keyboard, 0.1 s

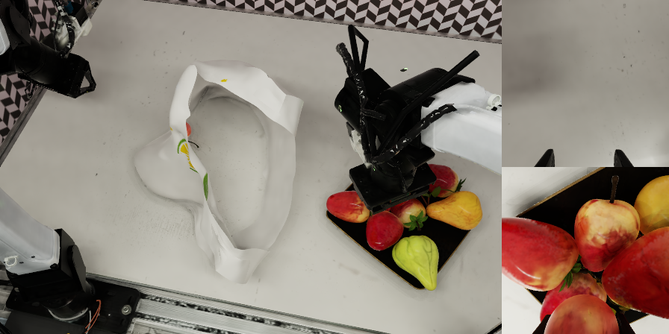R 205 598 317, 16 99 5, 93 -17 33, 39. L -315 570 548, 18 87 45, 93 0 -38, 40. Camera 690, -1 84 54, 100 1 0

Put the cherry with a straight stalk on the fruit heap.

R> r1 z11
